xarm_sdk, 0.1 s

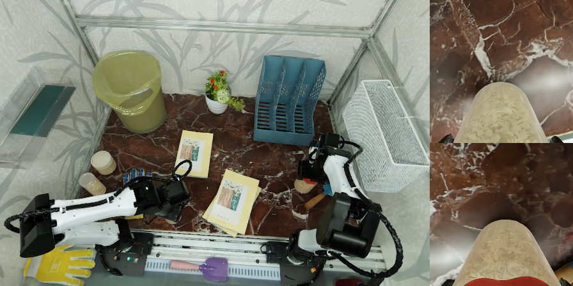R 268 -368 86, 19 -4 -98, -12 -99 1, 71. L 110 146 77, 20 -7 -98, -26 -96 1, 64. Camera -143 -29 938, 54 3 -84, 6 -100 0
right.set_servo_cartesian([268.3, -367.6, 86.2, 179.2, -11.1, -6.9])
right.set_gripper_position(641)
left.set_servo_cartesian([109.9, 145.7, 76.7, 179.2, -12.2, -15.1])
left.set_gripper_position(578)

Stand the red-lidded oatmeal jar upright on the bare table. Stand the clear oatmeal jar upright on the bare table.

right.set_servo_cartesian([274.2, -365.8, 78.1, 179.9, -12.0, -7.1])
right.set_gripper_position(621)
left.set_servo_cartesian([110.1, 148.5, 74.8, 179.8, -12.1, -14.8])
left.set_gripper_position(550)
